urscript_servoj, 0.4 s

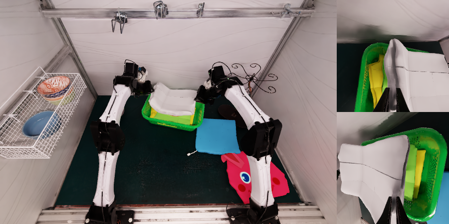R joints 15 131 134 -60 -20 39, 527 -105 201, 40 46 -79, -19 -81 -56, 9. L joints -8 142 148 -55 25 -11, 597 148 211, 54 -50 -68, -25 -86 44, 9. Camera -58 60 793, 64 -1 -77, -1 -100 0
servoj([0.2607, 2.2905, 2.3384, -1.0473, -0.3556, 0.6786]) # right
rq_move(230) # right
servoj([-0.1440, 2.4750, 2.5916, -0.9612, 0.4309, -0.1987]) # left
rq_move(231) # left

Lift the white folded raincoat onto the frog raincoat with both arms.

servoj([0.2467, 2.3062, 2.1805, -0.9059, -0.3837, 0.6779]) # right
rq_move(255) # right
servoj([-0.1497, 2.5045, 2.4525, -0.8446, 0.4217, -0.2076]) # left
rq_move(255) # left
